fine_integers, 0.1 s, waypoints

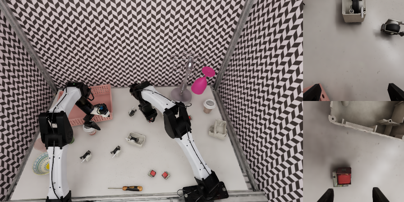R 423 -106 56, 1 -18 -98, -92 -39 6, 53. L 398 157 96, -29 -53 -80, -87 49 0, 88. Camera -147 -36 874, 64 -9 -76, -14 -99 0
42330,-10595,5571,24956,-16522,1614,5271,39833,15669,9637,12945,-21987,4332,8765

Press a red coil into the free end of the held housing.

43765,-9913,5501,25245,-17007,2202,5236,39495,15604,9746,12950,-21881,4197,8802
